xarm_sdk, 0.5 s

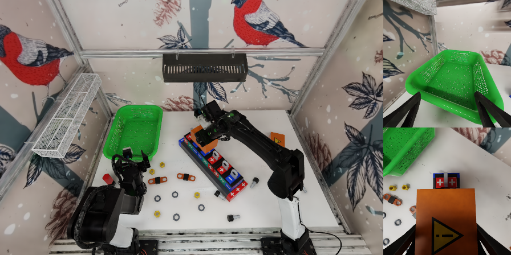R 420 4 180, 39 29 -87, 59 -81 0, 72. L 354 340 135, 94 32 -11, 32 -95 -2, 90. Camera -111 72 887, 64 -1 -77, -2 -100 0
right.set_servo_cartesian([419.9, 4.5, 179.8, -179.7, -29.0, 36.0])
right.set_gripper_position(675)
left.set_servo_cartesian([354.0, 340.3, 134.7, -170.0, -83.3, 8.9])
left.set_gripper_position(850)

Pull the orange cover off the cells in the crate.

right.set_servo_cartesian([418.6, 4.5, 207.4, -180.1, -29.6, 36.3])
right.set_gripper_position(289)
left.set_servo_cartesian([354.0, 340.3, 134.7, -170.1, -83.3, 8.9])
